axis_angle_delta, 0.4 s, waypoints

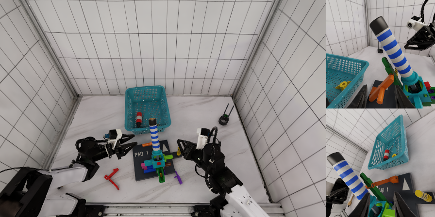R 249 -148 210, 77 57 -29, 22 -66 -71, 35. L 267 76 199, 42 -91 -1, -91 -42 2, 38. Camera -123 -60 886, 65 0 -76, 0 -100 0

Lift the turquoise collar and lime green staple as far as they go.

right position: -3.1 -0.4 -3.6; rotation: 0.69 0.72 0.09 32.3; gripper: 3.5
left position: 0.0 0.0 0.0; gripper: 3.8
